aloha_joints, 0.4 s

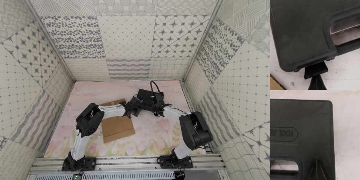R joints 18 91 48 -11 20 26, 378 -241 78, 61 -16 -78, -25 -97 0, 0. L joints -48 124 83 -15 -8 -8, 368 -67 35, 46 -32 -83, -59 -81 -2, 0. Camera -110 -42 874, 64 -1 -77, -2 -100 0
[-0.829, 2.162, 1.441, -0.258, -0.146, -0.142, 0.00, 0.323, 1.593, 0.839, -0.194, 0.347, 0.452, 0.00]

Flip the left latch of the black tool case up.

[-0.808, 2.346, 1.895, -0.833, -0.075, -0.152, 0.00, 0.322, 1.607, 0.825, -0.198, 0.333, 0.450, 0.00]
